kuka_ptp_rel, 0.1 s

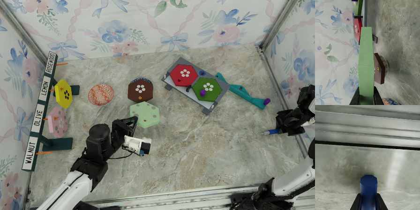R joints -33 106 65 -49 -1 52, 265 -479 23, -1 1 -100, -100 -8 1, 18. L joints -24 65 25 18 12 95, 307 123 164, 73 -58 -37, -29 23 -93, 15. Camera 3 52 853, 47 -2 -88, -9 -100 -2

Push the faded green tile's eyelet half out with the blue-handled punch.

R: PTP_REL {A1 0.07, A2 -0.91, A3 1.31, A4 -2.16, A5 0.00, A6 0.04}
R: GRIP(0.0)
L: GRIP(0.0)
